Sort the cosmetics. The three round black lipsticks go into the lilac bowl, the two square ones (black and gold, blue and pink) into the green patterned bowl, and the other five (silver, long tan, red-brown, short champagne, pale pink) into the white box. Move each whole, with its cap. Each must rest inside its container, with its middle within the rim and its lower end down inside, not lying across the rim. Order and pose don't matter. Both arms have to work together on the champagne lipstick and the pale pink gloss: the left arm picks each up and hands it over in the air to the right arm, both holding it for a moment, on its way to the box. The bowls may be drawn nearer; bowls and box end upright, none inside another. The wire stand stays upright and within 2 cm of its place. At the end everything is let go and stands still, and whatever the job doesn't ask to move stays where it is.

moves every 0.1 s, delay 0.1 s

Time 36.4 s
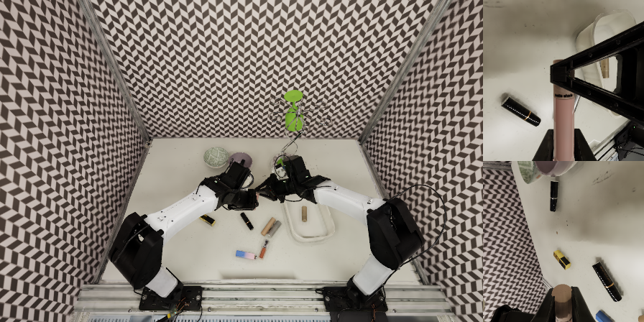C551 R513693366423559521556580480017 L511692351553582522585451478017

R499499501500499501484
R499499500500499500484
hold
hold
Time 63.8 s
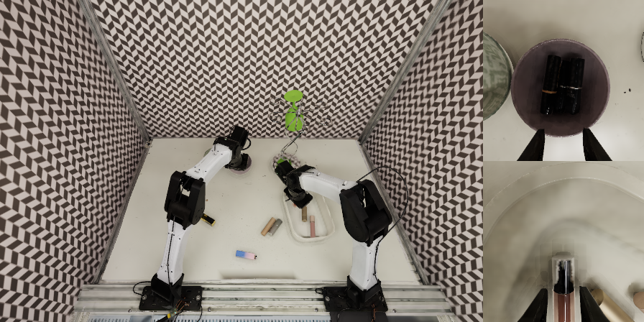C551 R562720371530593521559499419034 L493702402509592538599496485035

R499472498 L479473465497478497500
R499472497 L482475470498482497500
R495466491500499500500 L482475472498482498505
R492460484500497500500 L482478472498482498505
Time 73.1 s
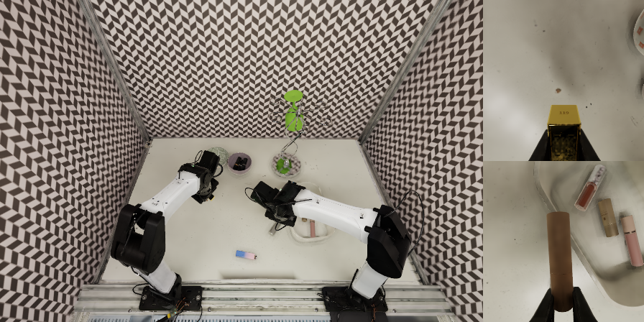C551 R537701345517593532591498460019 L462700369492594534562478576021

R498499501
R498499502
R499499501
R499500501
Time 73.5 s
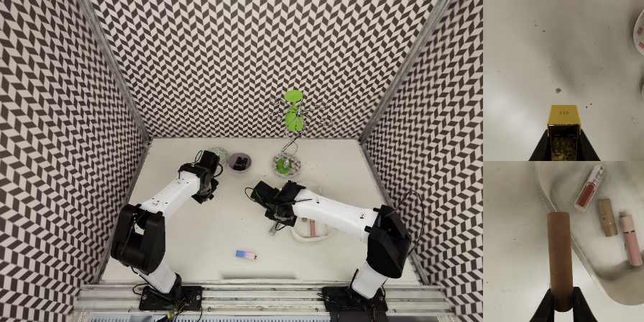C551 R537700345517593533591498460019 L462700369492594534562478576021

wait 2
R511498506 L501496513
R523495511 L502491527501501500490
R527494512 L503488532
R532495513 L500486534502501500490
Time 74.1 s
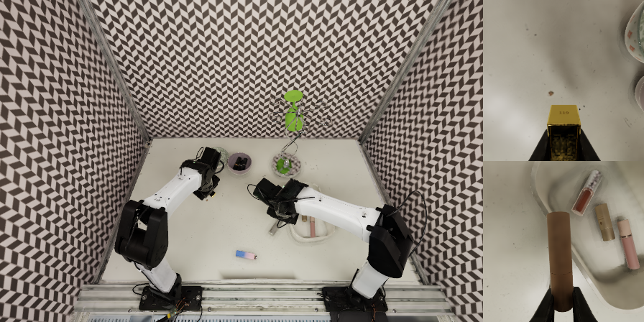C551 R542699348517593532590499457019 L464698376492593536562476575021

R533498512501497500490 L499486532501501500490
R536501513500497500490 L499485535501502501490
R526502509500496500490 L499490524
R518512509500496500490 L499492524
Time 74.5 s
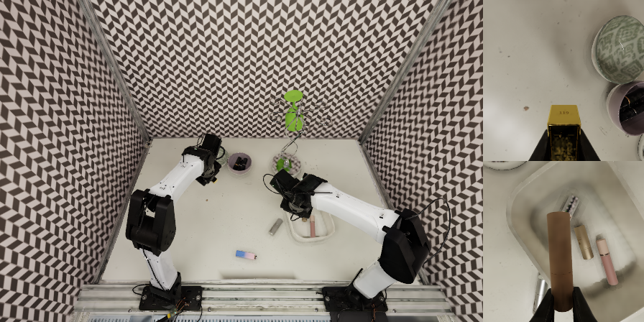C551 R554697352518593532589499455019 L465692388492591541563473573021

R514524508500495500490 L499492526498502501490
R516534509500496500490 L500489536500501500490
R513526508 L498494524
R505522508502497501490 L499497523499501500490
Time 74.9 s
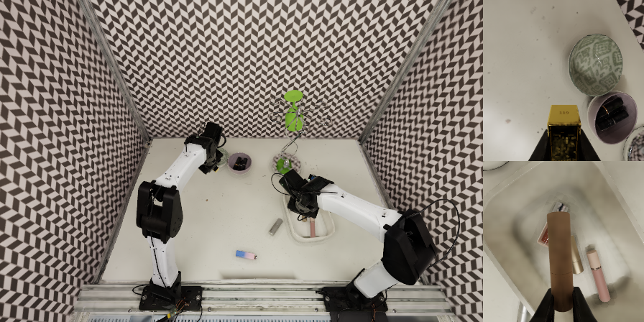C551 R560705353518594530590496457019 L465688399492590544564471571021

R498522508503497502490 L499500527498502500490
R499527505502497501490 L501499538499502500490
R499523503 L499502527
R498521503 L498511523498502500490
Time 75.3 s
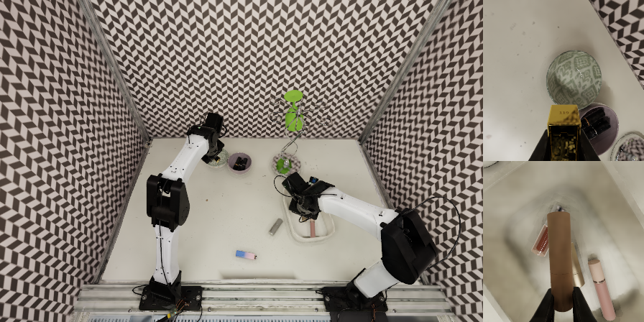C551 R560709355517593533591499458019 L466687411493588546564469570021

R499520503 L499517523498502500490
R500523501 L500521534500502500490
R501520499 L500532533
R501516500 L499539526499502500490
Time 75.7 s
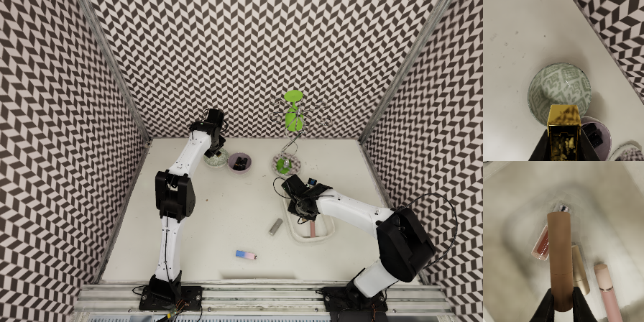C551 R559713355516593534591499459019 L467692420492588547566469569021

R501512500 L499542522500502499490
R502511499 L499527518
R502511498 L499531516
R503511498 L499538515
